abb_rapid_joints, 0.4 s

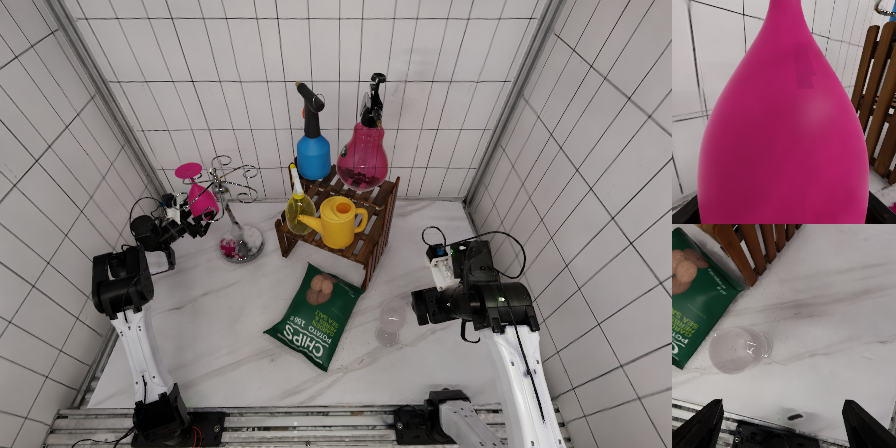R joints 2 55 72 -79 -5 -9, 198 -280 242, 45 10 -89, 21 -98 -1, 87. L joints 18 139 84 62 60 -9, 581 349 141, 75 -66 7, -66 -75 6, 81. Camera -126 -59 887, 65 -1 -76, -1 -100 0
T_ROB_R: MoveAbsJ [1.9,55.5,72.1,-79.3,-5.1,-8.9], vmax, fine, tool0;
T_ROB_R: g_MoveTo 86.6;
T_ROB_L: MoveAbsJ [18.5,138.7,84.1,62.0,60.1,-9.3], vmax, fine, tool0;
T_ROB_L: g_MoveTo 81.2;

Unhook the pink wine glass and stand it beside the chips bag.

T_ROB_R: g_MoveTo 87.7;
T_ROB_L: MoveAbsJ [19.2,138.1,85.5,60.9,61.9,-7.9], vmax, fine, tool0;
T_ROB_L: g_MoveTo 62.3;
